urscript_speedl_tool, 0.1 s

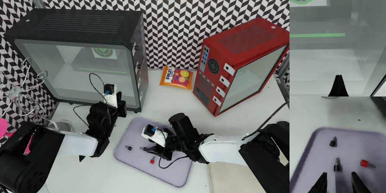R -29 681 297, -79 58 20, 26 1 97, 40. L -147 574 476, 21 12 97, 98 0 -21, 0. Camera 725, -6 78 62, 100 8 0

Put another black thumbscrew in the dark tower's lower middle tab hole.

speedl(in_tool([0.005, -0.007, 0.056, -0.03, 0.02, 0.03]), a=5) # right
rq_move(149) # right
speedl(in_tool([0.005, -0.002, 0.027, 0.03, 0.01, 0.01]), a=5) # left
rq_move(255) # left
